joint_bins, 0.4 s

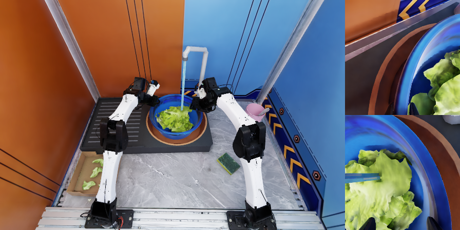R joints 18 133 129 -56 -15 20, 529 -94 154, 39 39 -84, 11 -92 -38, 53. L joints -9 144 136 -43 27 12, 608 135 130, 49 -52 -70, -56 -80 21, 16. Camera -121 31 860, 65 1 -76, 1 -100 0

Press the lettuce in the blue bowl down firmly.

118 132 129 129 111 86 147 126 127 125 130 127 127 25
